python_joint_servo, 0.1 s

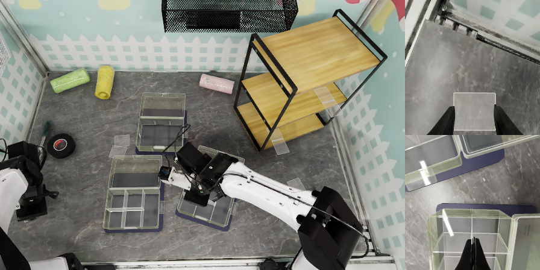R joints 50 102 71 -46 -6 -23, 227 -10 76, 8 24 -97, 96 -29 1, 1. L joints 21 83 49 -55 -24 -92, 181 452 65, -16 39 -91, 92 40 1, 47. Camera -5 -3 863, 47 -5 -88, -2 -100 4
right.servo_j([0.865, 1.774, 1.247, -0.799, -0.099, -0.402])
right.gripper.move(0.001)
left.servo_j([0.360, 1.457, 0.854, -0.963, -0.427, -1.599])
left.gripper.move(0.047)

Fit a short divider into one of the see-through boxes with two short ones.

right.servo_j([0.863, 1.777, 1.221, -0.765, -0.102, -0.402])
right.gripper.move(0.000)
left.gripper.move(0.044)
